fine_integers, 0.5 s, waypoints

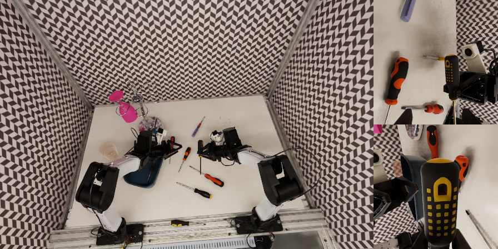R 321 -81 94, 18 86 -48, -11 -46 -88, 22. L 348 33 108, 24 -89 -39, -6 -42 91, 52. Camera -93 -8 993, 55 -1 -84, -7 -100 -3
32051,-8113,9405,-20569,2217,-1217,2246,34843,3296,10802,19824,949,2745,5161

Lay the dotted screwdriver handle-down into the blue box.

31847,-6985,12421,-19603,1194,-1597,0,36432,-652,13053,17626,2202,2916,5272
